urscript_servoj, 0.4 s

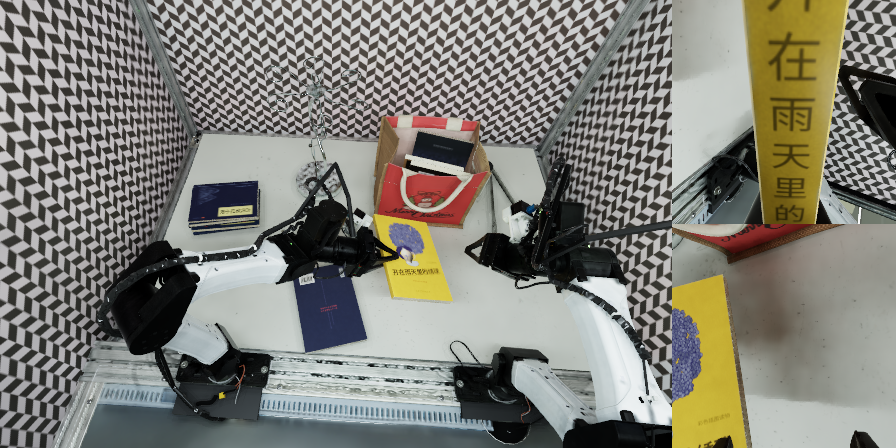R joints -2 51 50 -57 -26 16, 222 -235 189, 48 42 -77, -5 -86 -50, 50. L joints -47 81 42 12 32 -79, 209 -49 179, 12 -92 -38, 13 -36 92, 12. Camera -170 45 867, 55 3 -83, 6 -100 0
servoj([-0.0333, 0.8890, 0.8688, -0.9893, -0.4583, 0.2839]) # right
rq_move(118) # right
servoj([-0.8219, 1.4072, 0.7358, 0.2132, 0.5602, -1.3721]) # left
rq_move(223) # left

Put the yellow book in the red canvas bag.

servoj([0.0145, 0.6576, 0.7898, -0.7385, -0.7180, -0.4798]) # right
rq_move(130) # right
servoj([-0.5290, 1.1860, 0.7237, 0.3954, 0.8545, -1.5039]) # left
rq_move(255) # left
